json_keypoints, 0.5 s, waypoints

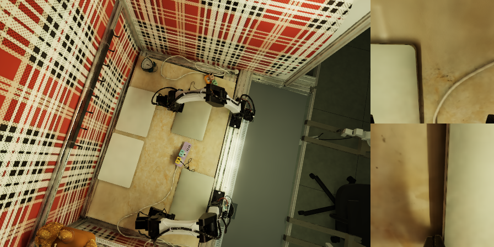R 398 -224 17, -6 0 -100, -100 1 6, 2. L 298 404 122, -6 -1 -100, 100 -3 -6, 92. Camera 253 89 1406, 5 -17 -98, -96 -26 0
{"right": {"points": [404.7, -224.7, 137.0, 409.0, -224.6, 16.5, 386.7, -224.3, 17.8]}, "left": {"points": [305.7, 404.7, 242.2, 354.2, 401.9, 119.0, 242.5, 405.5, 125.8]}}

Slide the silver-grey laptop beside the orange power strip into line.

{"right": {"points": [360.4, -223.2, 127.3, 352.5, -221.9, 7.0, 329.4, -221.7, 10.8]}, "left": {"points": [305.7, 404.5, 241.9, 354.8, 401.7, 118.7, 241.8, 405.5, 125.6]}}
